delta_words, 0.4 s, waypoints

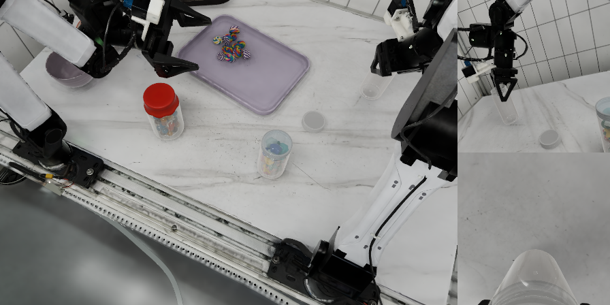R 351 574 506, -9 91 41, 98 1 18, 55. L -57 465 465, 96 -8 -27, -24 28 -93, 88. Camera 681, 0 89 45, 100 0 0

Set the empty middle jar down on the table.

R down 15 away 1 tipnear 1 cw 1 close 5 L right 0 tipaway 0 open 1
